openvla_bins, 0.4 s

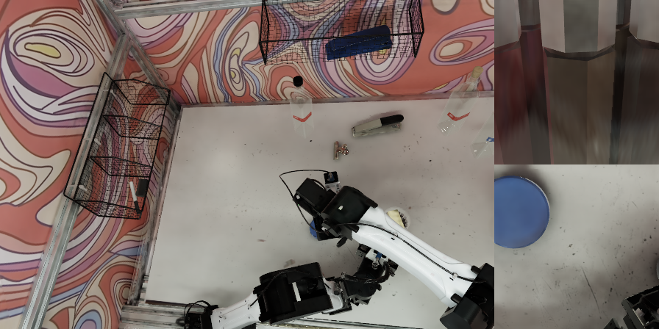R 226 146 876, 25 22 94, 96 -20 -21, 69. L 372 178 945, 53 -80 28, 82 42 -39, 60. Camera 1064, -21 -44 -88

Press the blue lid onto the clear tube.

126 143 159 130 131 132 212 128 128 128 128 128 128 122
